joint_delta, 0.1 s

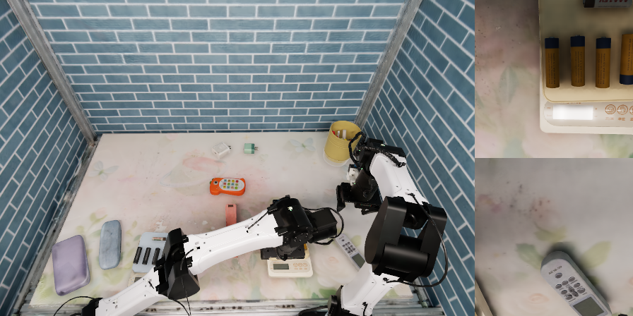R joints -17 96 78 -72 0 -8, 287 -393 133, 0 0 -100, -16 -99 0, 70. L joints -75 145 152 -93 -13 -75, 167 -155 134, 24 1 -97, 1 -100 -1, 63. Camera -143 -31 866, 66 -2 -75, -3 -100 1

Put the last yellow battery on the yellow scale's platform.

R500500500500500500501 L500504493506493491508
